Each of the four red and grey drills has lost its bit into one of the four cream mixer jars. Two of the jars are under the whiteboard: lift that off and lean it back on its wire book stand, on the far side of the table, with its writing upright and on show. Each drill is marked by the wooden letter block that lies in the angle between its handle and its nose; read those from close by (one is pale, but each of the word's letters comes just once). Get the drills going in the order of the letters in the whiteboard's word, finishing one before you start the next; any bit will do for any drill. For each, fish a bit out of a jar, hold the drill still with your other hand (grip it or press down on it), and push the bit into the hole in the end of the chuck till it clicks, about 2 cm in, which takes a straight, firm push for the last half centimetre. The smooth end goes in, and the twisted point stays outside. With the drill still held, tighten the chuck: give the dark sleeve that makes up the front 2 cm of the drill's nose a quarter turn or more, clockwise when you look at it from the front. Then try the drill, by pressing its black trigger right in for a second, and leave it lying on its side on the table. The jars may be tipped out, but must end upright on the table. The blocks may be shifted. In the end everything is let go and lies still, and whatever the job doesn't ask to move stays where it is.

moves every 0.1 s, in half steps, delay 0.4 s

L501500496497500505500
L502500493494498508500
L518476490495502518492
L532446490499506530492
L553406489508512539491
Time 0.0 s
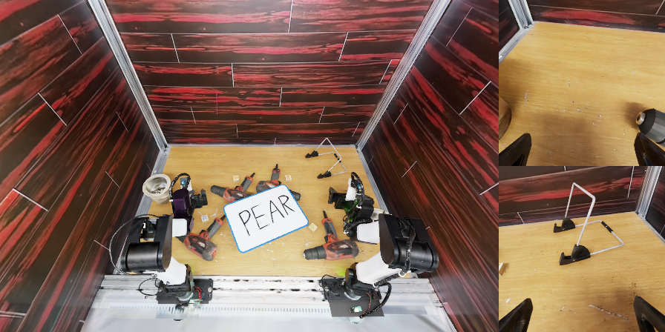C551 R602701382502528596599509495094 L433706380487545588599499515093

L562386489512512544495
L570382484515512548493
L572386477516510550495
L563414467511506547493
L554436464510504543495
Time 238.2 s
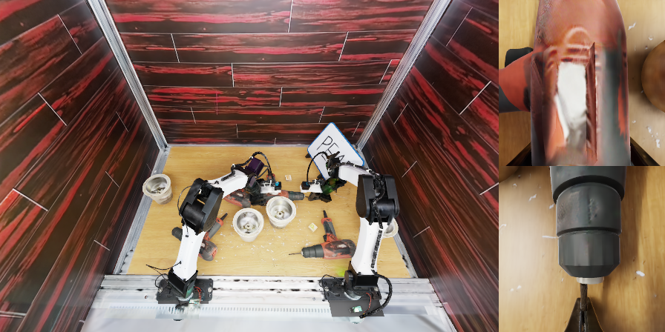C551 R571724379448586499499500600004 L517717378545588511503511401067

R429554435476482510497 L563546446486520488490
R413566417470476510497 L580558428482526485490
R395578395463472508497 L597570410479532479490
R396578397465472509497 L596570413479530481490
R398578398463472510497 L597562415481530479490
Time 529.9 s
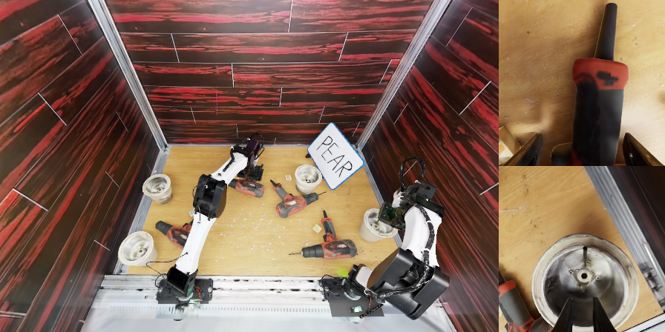C551 R629691339515593533587503450019 L502718409514596525595494470072

L500516494496504501460
L496516495497502503460
L496516495496502501460
L496516495496502501460
L496516495
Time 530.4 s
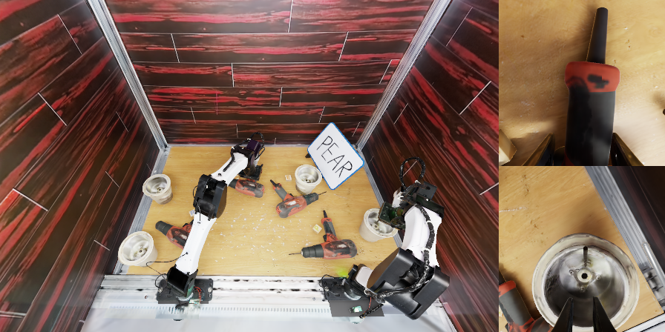C551 R629691339515593533587503450019 L503717409515596525595493469049

L496514495
L498514494
L498514494
L498514494
L496514495
L496514495
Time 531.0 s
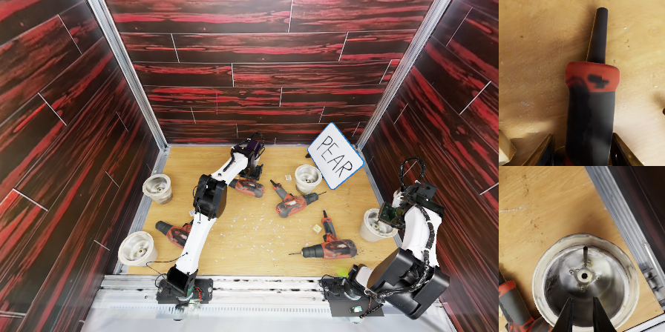C551 R629691339515593533587503450019 L503717409516595525595493468049

L496514495
L498514494
L498514494
L498514494
L496514495
L496514495
L498514494
L498514494
L498514494
L496514495
L496514495
L496514495
L498514494
L498514494
L498514494
L498514494
L496514495
L496514495
R503502503499502498500 L499506498498500501527
R508502504501504497500 L502496499500500500527
R512504511500508494494 L502496499500500500524
R518508515499512492494 L506484500
R518514524499512490500 L507464502503498495500
R519518526499512490500 L504462499
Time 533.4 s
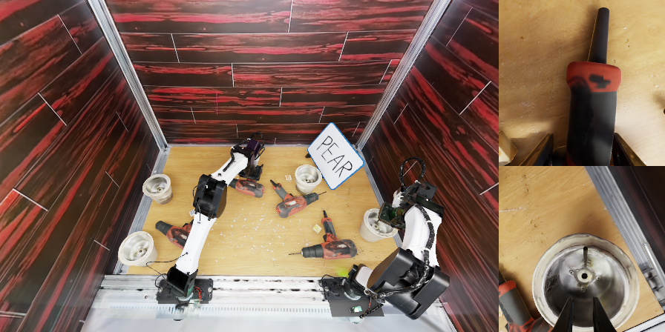C551 R629691339515593532587503450019 L503718409515596525594494468063

R518524524499510492500 L501448491
R517530520500508494500 L498432486501496496500
R515538514498506494500 L493414479
R511542509499506496500 L490394476499496498500
R509538508499506496500 L490378474
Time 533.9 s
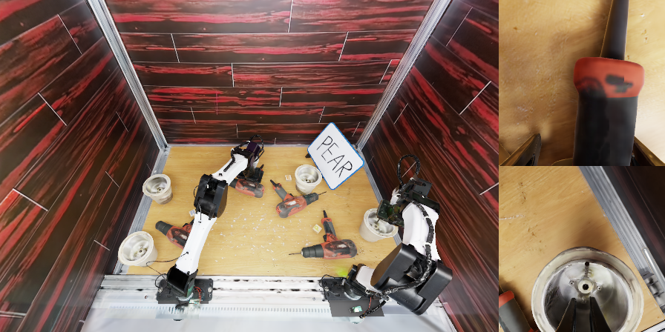C551 R631693343518593532585501448013 L502722409514596523594495467075

R508530506499504496500 L491366480503496495500
R508524504 L493364485506496494500
R506520500 L498374492510496493500
R506520498 L502378499513496489500
R503520497 L506382506517496488500
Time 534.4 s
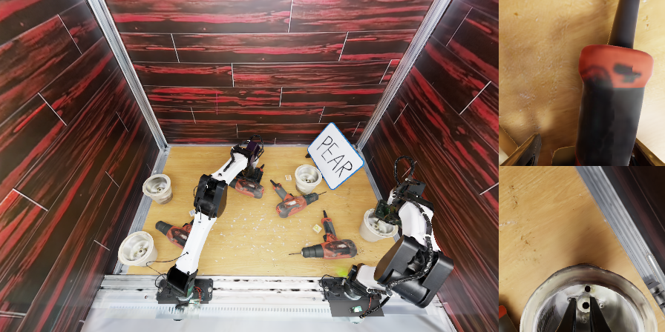C551 R632698345519593531585500447013 L501720406512597520594495467075

R503520497 L508382512519496488500
R503520495 L511380513521496487500
R503520495 L512378517521496487500
R503518495 L511384515521496487500
R502520493496504499500 L511390513519494488500
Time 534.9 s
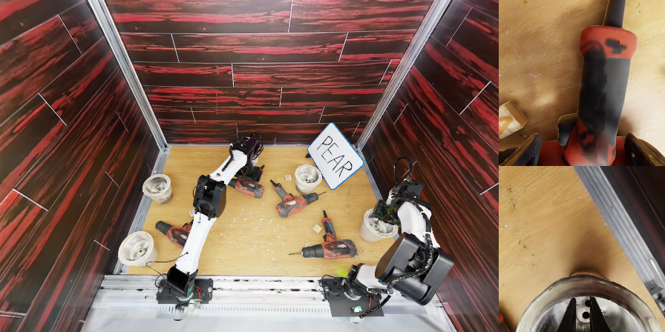C551 R633700347520592532585500447013 L499715403510598516594496467075

R500522494494504500500 L507406508515494489500
R499520492494504500500 L507408508515494489500
R499518492496504499500 L507410510517494488500
R499514492 L507412510515494489500
R499514492 L507416510515496489500
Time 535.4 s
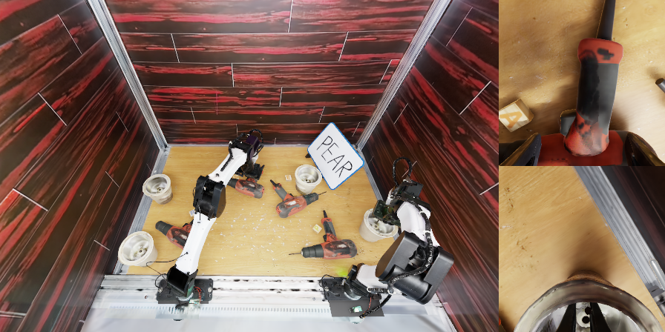C551 R633702347520592532585500447013 L500710404511598518594496466075

R500512494 L507428508513496489500
R500512494 L504456501508496493500
R500508494 L502488499
R501504496 L499514498
L497528499
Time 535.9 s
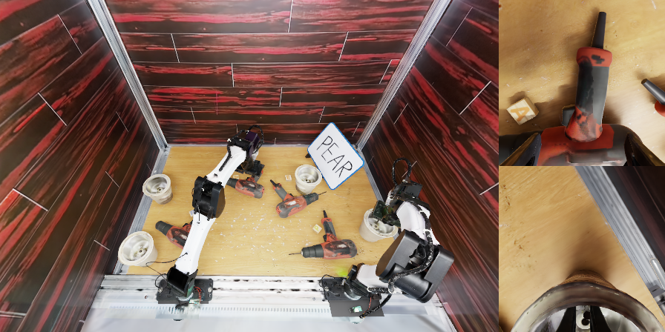C551 R633703347520593531584500446013 L501702405514596523594495466075

L499528498
L500522500
L501514504
L501514504
L501514502
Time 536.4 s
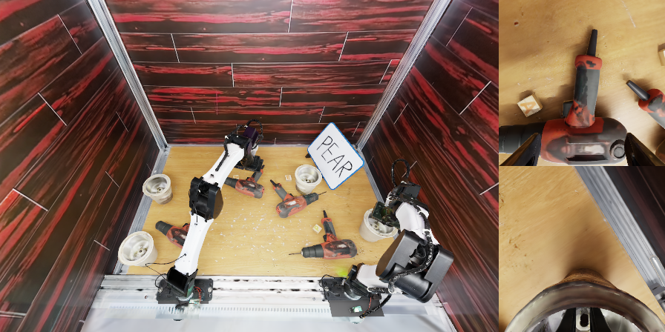C551 R633704346521593530584499445013 L501696405516595526595493468075

L501514502
L500514500
L500510500
L500504500
hold
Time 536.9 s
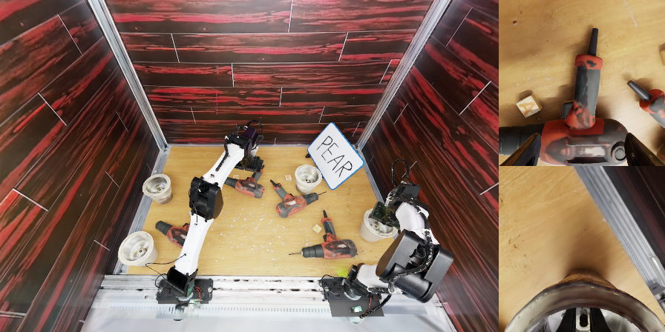C551 R633704346521593530584499445013 L501697405516595526595493468075

L500494500
L500492500
L500494500
L500494500
L500494500
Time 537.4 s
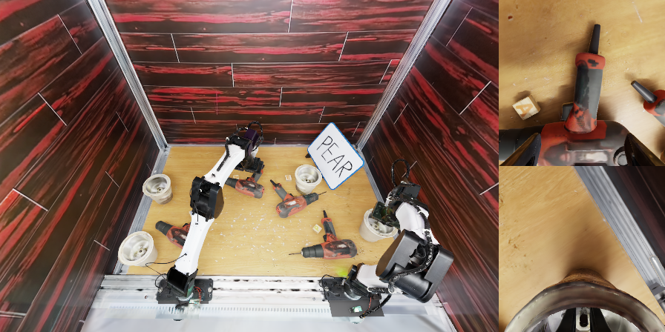C551 R633704346521593530584499445013 L501699405515596525595493468075

L498494501
L498494501
L500494500
R498500501500500500487 L500494500
R498500501500500500487 L500494500
L500494500
L500496500
L500496500
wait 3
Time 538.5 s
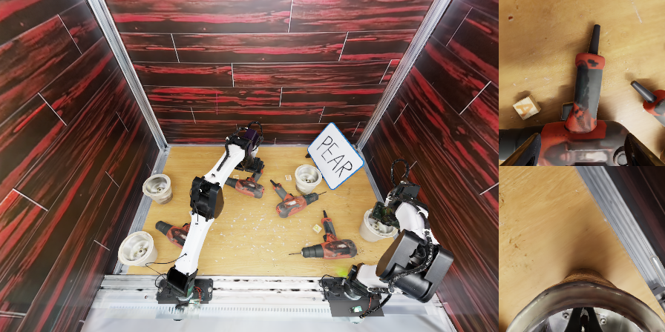C551 R633704346521593530584499445004 L501699405515596525595493468075

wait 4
R499500496
R498498494498500501497
R494488489495500504497
R490480482493500504497
R484456478492500507497 L501496502
R481434474492500507497 L501496504502502499500
R472418484499496509497 L511492509509504495492
R464414493506492511497 L520492510512508492492
R460432498506490513497 L525490511514508491495
R445442511511484515497 L533474506521514487493
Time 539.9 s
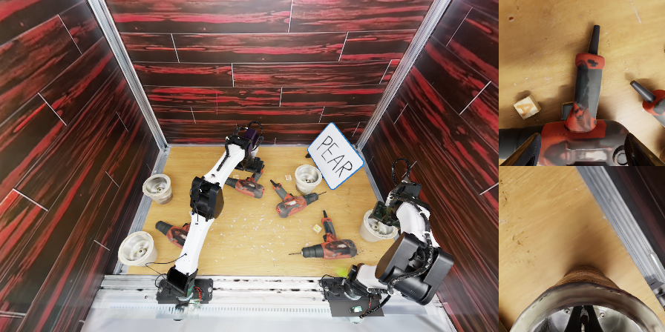C551 R632701345520594529584499445004 L501698406515595526595493468075

R430450524515480520497 L544462499526518483493
R426450532519478521497 L548458493527522481500
R420454540522478522497 L554454493531524480493
R415462544524476524497 L554458491533524479493
R415470544522476524497 L550466486529522480500
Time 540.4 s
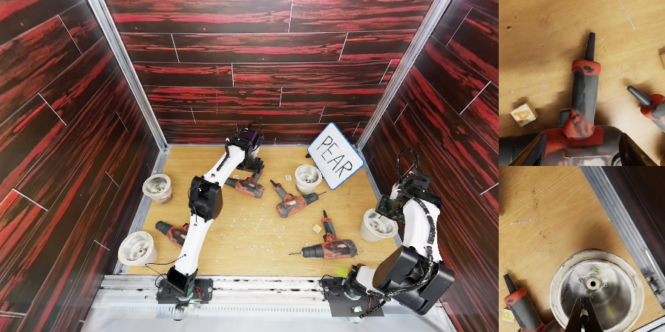C551 R627687345516593534586504449004 L503699406518594529594492466064

R416476546524476524497 L550466484531522480493
R415480548525474526497 L551462484534524476493
R417484548524474524497 L547464483533522479500
R415488548523474526497 L549460482534522476493
R413488551525474526497 L551458482536524476493
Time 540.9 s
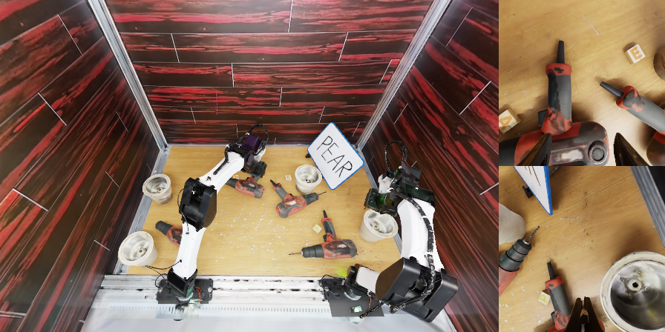C551 R612681351500589545591519464004 L510694400530588538588490454054

R415486548525474526497 L546462479534522476500
R413484549525474526497 L547460477536524476493
R411482551525474526497 L547458477538524475493
R415482550525474526497 L545460475536522476500
R413486551523472526497 L547458475538522475493
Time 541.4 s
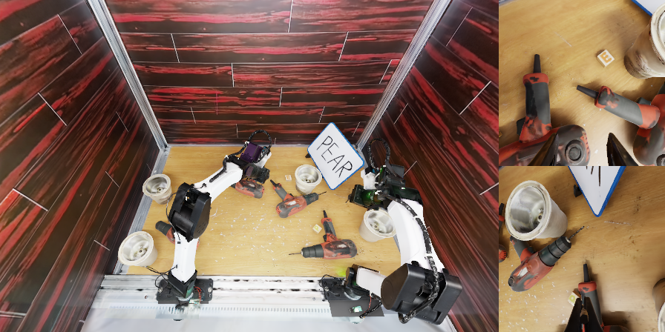C551 R595680358480583553592534482004 L516691393543578545581489442043

R411488551524472528497 L546456473540524475493
R411488549521472527497 L543456471538522475500
R410486548523472526497 L543454470538522475493
R409484550523472526497 L545454469538522475493
R408486548523472526497 L544454467538522475500
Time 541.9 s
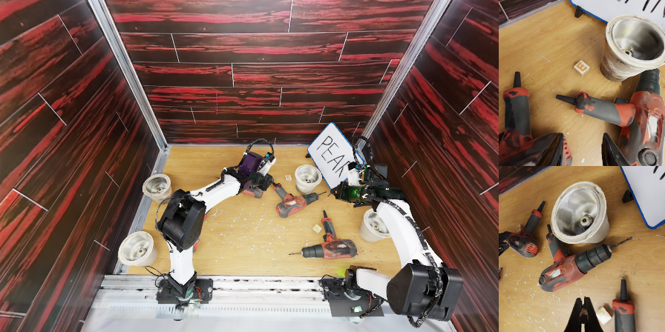C551 R581679364463574557589545499004 L522689387555567550574490433034

R408490546521472525497 L542462468536522476500
R415494542520474523497 L537466471533520479500
R426494536517478520497 L532470475529516480500
R439494532516482516497 L526470477526514483500
R453492525512486513497 L522472483520512485500
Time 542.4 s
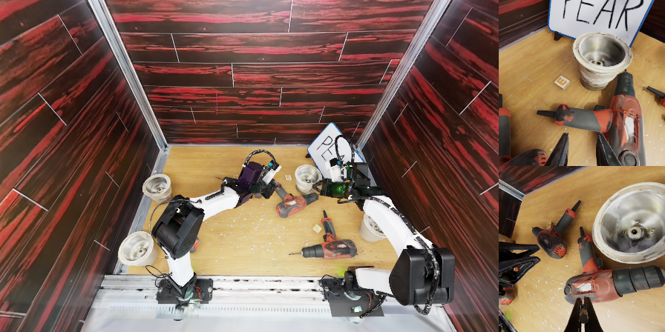C551 R562681371443561555580557520004 L529686379568550553564495423024

R462496520510488512497 L516478484517510488500
R467502515507488508497 L512482486514508491500
R470506512504490507497 L510492484513508494500
R471508509502490508497 L510496484511508494500
R475506508502490506497 L508496485509508495500
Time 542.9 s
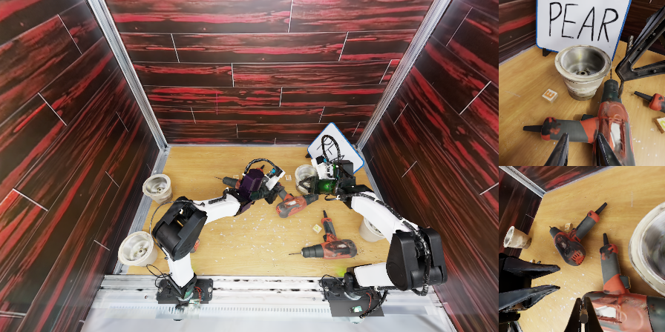C551 R550682375433553551573561531004 L533685375575540553558499418024

R475508508502490506497 L508498485509508495500
R475508508502490506497 L508500485507508496500
R477504507502492506497 L508502485507506496500
R483500507504492505497 L506502487507506496500
R488498508504494505497 L505502490505506496500
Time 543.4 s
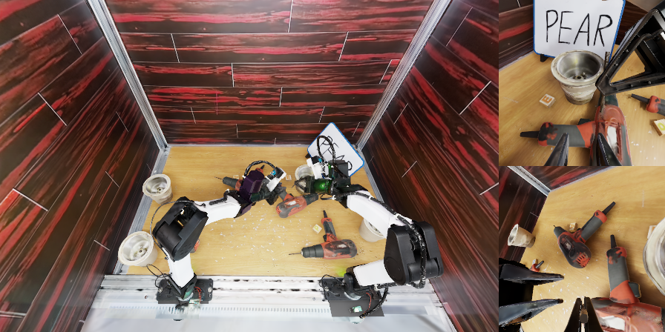C551 R546683376430552549570563534004 L535685374577537552556500417024

R490498507504494505497 L504502492505504496500
R492498507504494505497 L502502493506504498500
R492498507503494503497 L502502493506504498500
R493498504503496503497 L502502493504504499500
R495496506 L503500495
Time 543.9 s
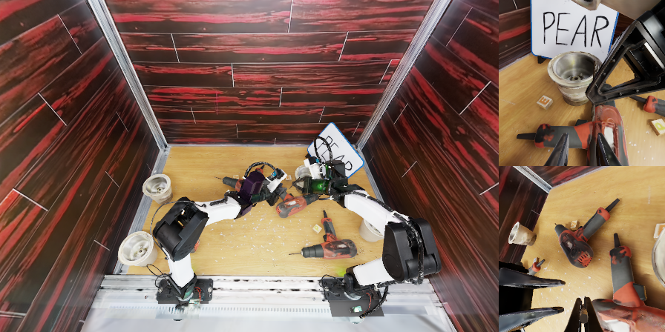C551 R544684376429552548569563535004 L535685373578536552555500417024

R497492505 L503498497
R499496503
hold
hold
L498504501
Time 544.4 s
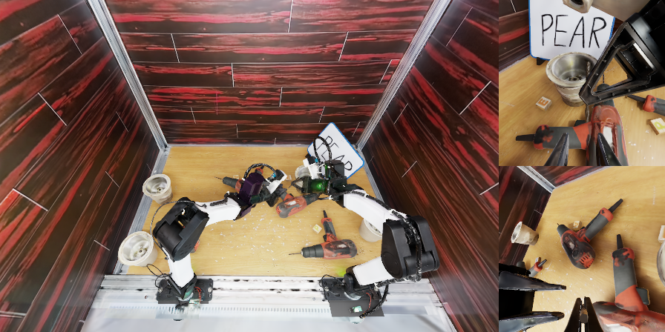C551 R543685377427550547567564536004 L535685372579534551554502416024

hold
L501502502
L503502501
L510506505500500500500
L518508509
L525512513502502499500
L526512517
L525500519
L523490520
L526486521505498496500
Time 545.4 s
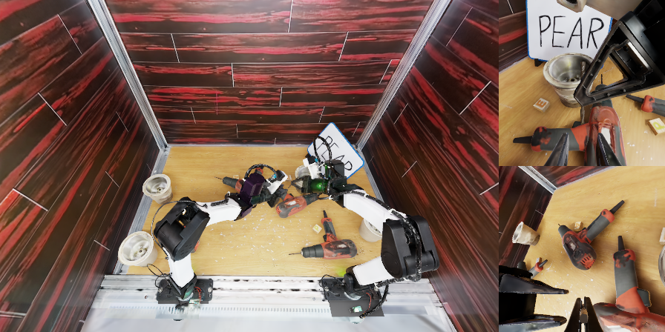C551 R543684377427549547567564537004 L537686371579534550553502415024

L524488522
L521494521
L517496520
L512494519
L510492518
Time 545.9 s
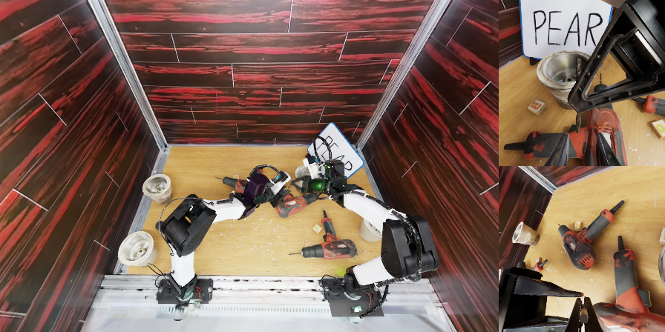C551 R543684377427549547567564537004 L540688373580535549552502414024

L507490517
L507492517
L507492515501498497476
L507492515501498497476
L507492510501498497492
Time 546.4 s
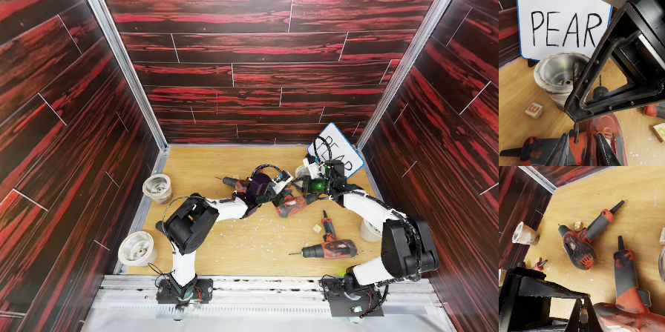C551 R543684377427549547567564537004 L542689373580534549551502414024

L508492506
L506492505
R495498497 L505492503
R495498497 L504492501
R495498497 L503492501
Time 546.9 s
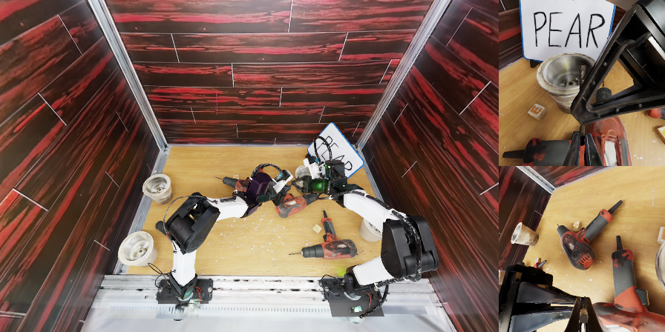C551 R544685377427550547568564536004 L542689375580534550552503415003

R495498497 L503492501
R494498495 L503494501
R494500495 L503494501
R494500495 L502494499
R494500495 L502494499
R494500495 L502494499
R494500495 L502494499
R494500495 L502494499
R495500497 L502494499
R495500497 L502494499
R497500497 L502494499
R497500499 L502496499500500500514
R500500500500500500497 L500498500500500500510
L500500500503502501507
R518504509499506498497 L491516499502502506500
R518506509497508499497 L491518499502502508500
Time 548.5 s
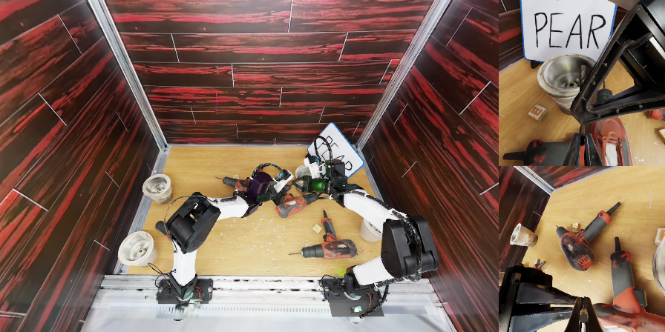C551 R544684378428550548568564536004 L542688375579534550553502415004

R518506509497508499497 L491516499502502508500
R518506509497508499497 L492516501502502508500
R518506509497506499497 L494516500502504508500
R514506506499506498497 L496514501502504508500
R512506505 L499512503502504508500
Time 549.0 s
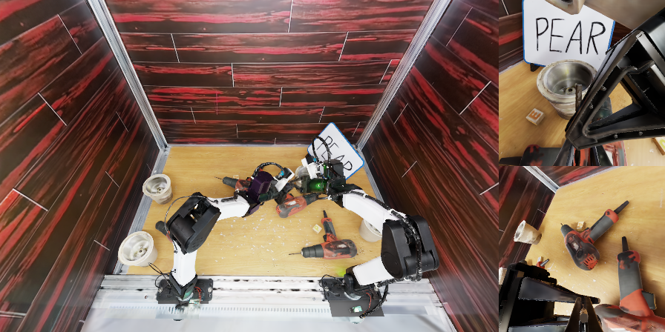C551 R542684377426549546566564539004 L544686375580532551554500416013

R509506503 L499512504502502508500
R507506502 L499512503502502508500
R504508501 L498514501502502508500
R504508501 L496512501502502508500
R504508499 L496512501502502508487
R504506499 L496512501502502508487
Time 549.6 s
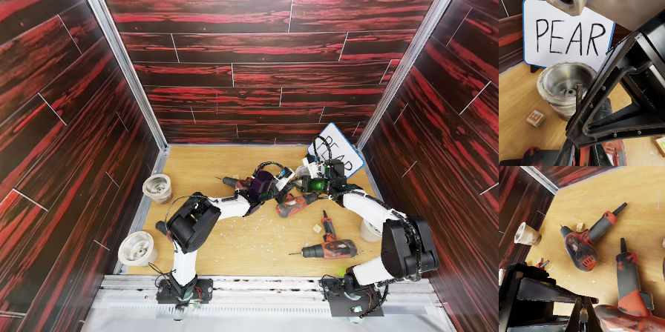C551 R542683377426548547566564538004 L544686376580532551554500416013

R502504499 L497510499499504504493
L497506499
L497506499
L499506498
L499506496
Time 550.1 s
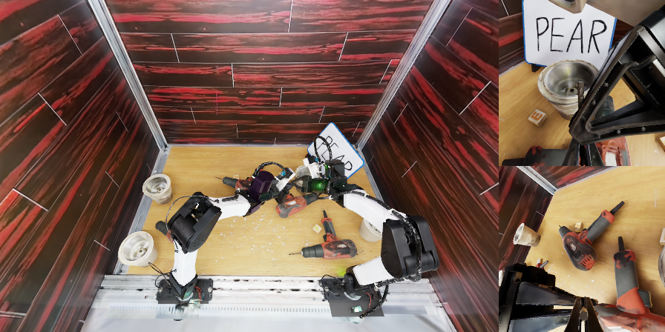C551 R543684377427549547567565536004 L544687376579533551554502416004

L501504496
L501504496
L502504493
L501504496
L501504496
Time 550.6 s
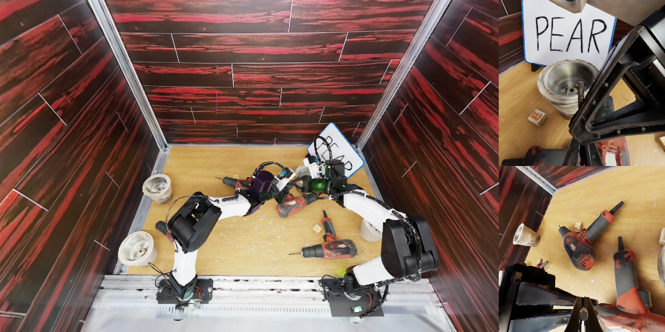C551 R543684377427549547567565536004 L544687376579534551553502415004

L501504496
L501502496
L501502496
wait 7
R500500500500500500514 L500500500
R500500500500500500510
R500500500499502503507
R492494496494500508500 L498496507499494498497
R496492493492498509500 L499494509501494497497
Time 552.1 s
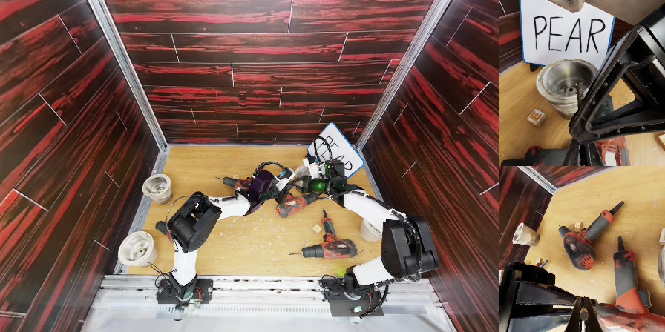C551 R543684377427549547567564537005 L544687376580534550552502415004

R497492490492498509500 L499492509501494497497
R508486481492498507500 L499492509501494497497
R516482472492496507500 L499494509501494497497
R523474466493496504507 L483502507499496503497
R520470464496496501507 L466510507495496510497
R495476464497492499510 L436516510493496517497
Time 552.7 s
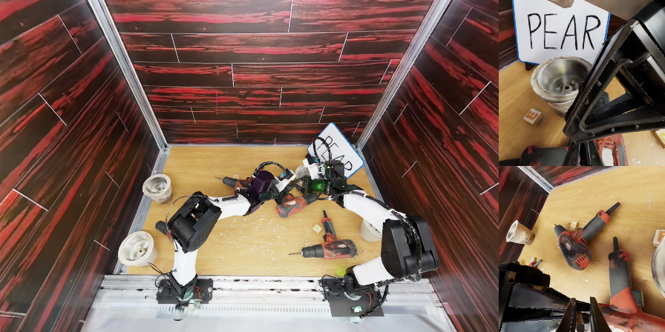C551 R544685378429551548569561539014 L545688375581535547550503413003

R472484465499486496506 L412516507490498522497
R461488470501486496500 L404510503492500521497
R447490473503484495506 L401516494491502524497
R440484477505484494506 L401526487489504525497
R435482481506484494500 L400534484485504526497
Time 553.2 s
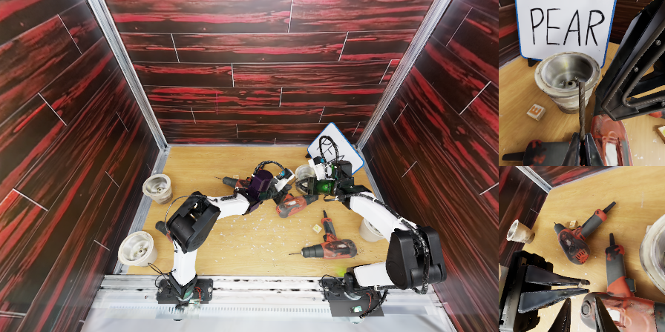C551 R548682374430552549571559538024 L541688376579538549551503414003

R450480489505488496500 L423532483488504521497
R447484492503490497506 L422530481488504521497
R441492492503488495506 L419530477488506521497
R426498486502486493500 L403528478486504521497
R442498489501488496500 L422524479489504518497
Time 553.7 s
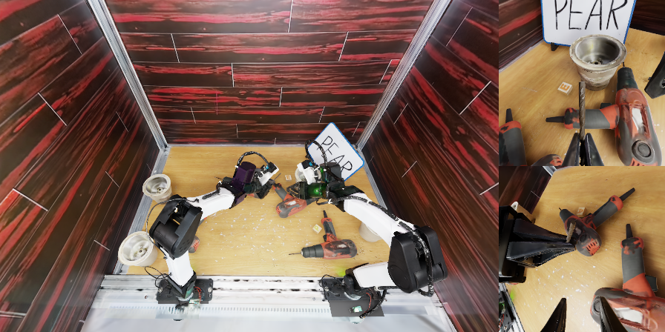C551 R539683368429556543571554546031 L523686381572547551555507416004

R444498489501490496507 L424526474489504518497
R439498488501490496507 L423528468487506519497
R423500483503486495500 L408530468485504519497
R439498486501490497500 L422526472486504515497
R441498487503490495506 L426524467486504515497
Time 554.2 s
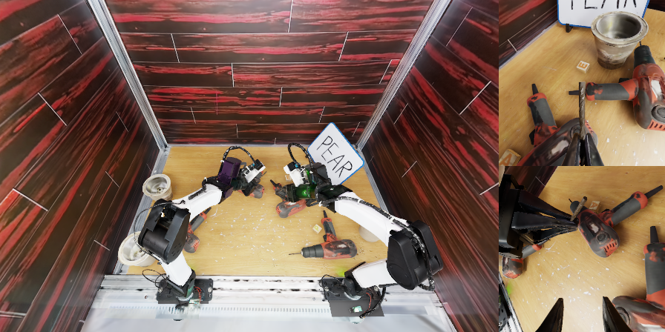C551 R528684365430559539570548553038 L508686382566555552556510418004

R435496487505492494506 L427526460486506517497
R420498479505488494500 L412524461486504517497
R435500481501490497500 L428520464488504514497
R440502481503492495508 L430520459486506515497
R433500481505492494508 L430522453484506516497
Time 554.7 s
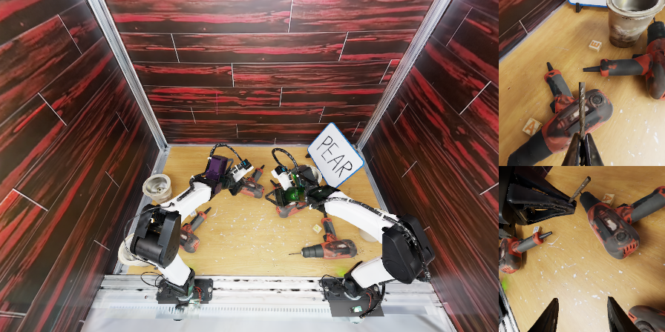C551 R518686362431563536569542559047 L494687382560562551557512419004

R418500474506488494500 L415516451485504518497
R431502476503490497500 L432510459489504512497
R435506474503492495507 L437504453489506512497
R432506471505492494507 L436504449490506514497
R417506463506490494500 L423502443488504516497
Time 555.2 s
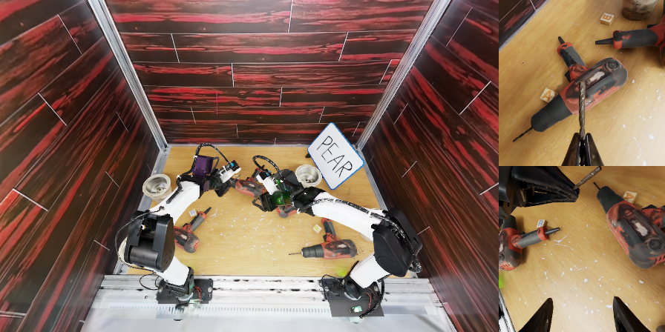C551 R505688357433566534567535566056 L478689380552569550558515420004

R433504467505492496500 L442500451489504512497
R438508469505494496507 L443500447490506514497
R435508468507494496507 L440500444488506514497
R420508460509492495500 L424496438488504516497
R432506463508492498500 L441494447490504514497
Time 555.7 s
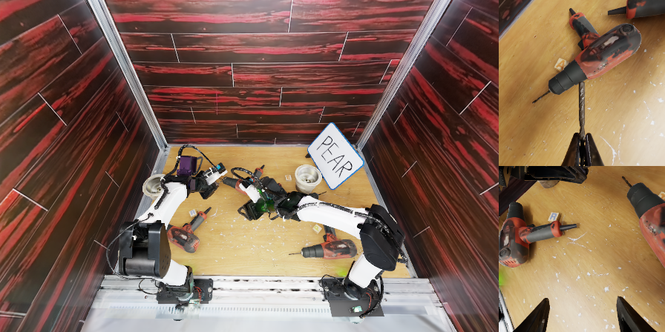C551 R492690350434568531563527573062 L463688376544575550558519421004

R438508463508494498507 L446494444490504516497
R438510463510494499507 L445496438488504516497
R425512457512492498500 L429496430488502516497
R435508460509492501500 L445496440490502514497
R433508461509494501506 L451496438489504512497
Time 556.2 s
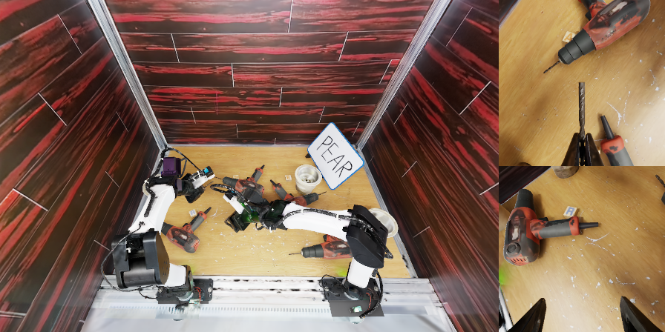C551 R480693342436570531559519579071 L450686370536579549557522421004

R432508463509496503506 L452494435487504512497
R420512458512494505500 L438492430488502514497
R432512459509494503500 L453492439489502512497
R435518462508494504500 L460494439488504510497
R435518468508494506500 L464496440490504509497
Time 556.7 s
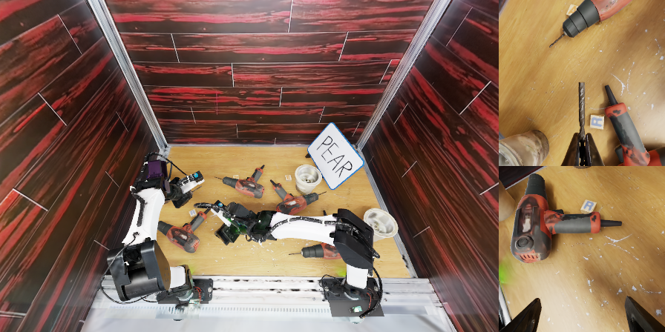C551 R471698334438571533555510583080 L438684362528583548556527422004

R433518469508494506500 L462494441490500507497
R437518466506494506500 L470494446490502507497
R449510472504496507500 L484496455490502503497
R456506480502498508500 L490500461492502501497
R462506485500498506500 L493502464491500499497
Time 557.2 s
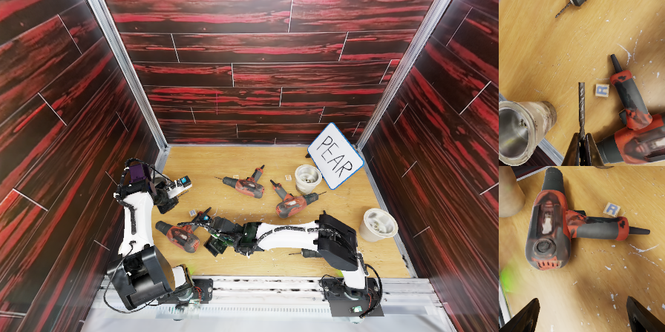C551 R461703326437570535551502586081 L426681355518586548556531423004

R462508485498498507500 L496502468493500498497
R465508484498496507500 L497500472493500498497
R467510483497496505500 L498500473493500498497
R467508481498496507500 L498500473493500498497
R467506481498498507500 L500500473493500498497
